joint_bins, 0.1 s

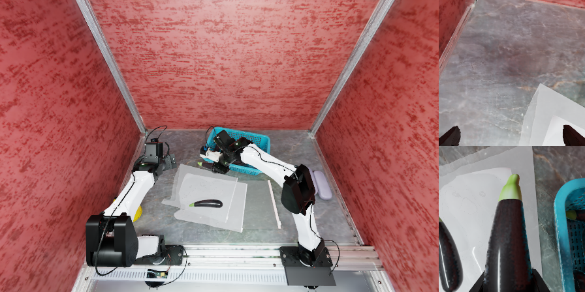R joints 42 122 111 -54 -14 -25, 347 74 150, 15 44 -89, 95 -32 0, 34. L joints 0 76 54 -25 -11 -11, 366 332 173, 66 19 -73, 26 -96 -1, 91. Camera -116 49 880, 64 1 -77, 1 -100 0

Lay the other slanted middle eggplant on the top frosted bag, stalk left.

130 128 118 136 125 124 0 128 128 128 128 128 128 254
